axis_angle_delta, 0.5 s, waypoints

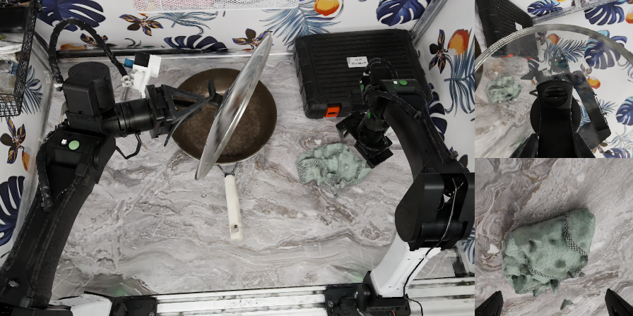R 360 -315 111, -4 0 -100, -87 -49 4, 92. L 357 71 369, 33 -91 -25, -14 -30 94, 31. Camera 13 16 917, 39 -3 -92, -5 -100 1

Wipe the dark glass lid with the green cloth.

right position: 0.0 -0.7 -6.9; rotation: 0.07 -0.98 0.21 2.4; gripper: 9.3
left position: 0.0 0.0 0.0; gripper: 0.0
